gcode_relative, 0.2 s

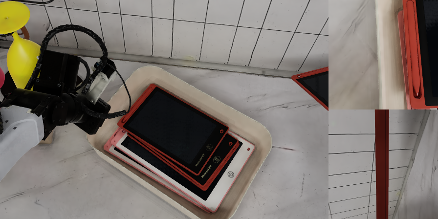R 494 -313 217, 91 19 -38, -36 -14 -92, 5. L 542 209 76, 50 -28 -82, -48 -88 1, 3. Camera 160 24 766, 50 6 -86, 13 -99 1

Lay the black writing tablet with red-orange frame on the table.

T1 G91 G1 X12.2 Y-47.0 Z-6.6 A-0.7 B1.1 C-6.9 S0.0
T2 G91 G1 X0.0 Y0.0 Z0.0 A0.0 B0.0 C0.0 S0.0
